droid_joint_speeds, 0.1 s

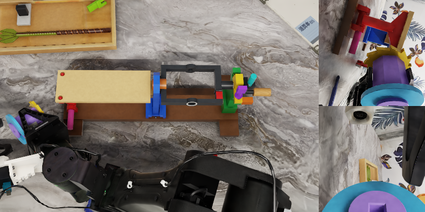R joints 73 129 69 48 27 -70, 249 225 95, 70 69 -19, 31 -5 95, 40. L joints 39 110 41 -74 72 40, 221 274 84, 40 -90 -18, 30 -6 95, 79. Camera -4 -6 834, 36 -2 -93, 1 -100 3

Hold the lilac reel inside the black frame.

[-0.09, -0.71, 0.12, -1.02, -0.11, 0.38, 1.00, -0.42, -0.50, -0.03, -0.02, -0.24, 0.29, 0.58]
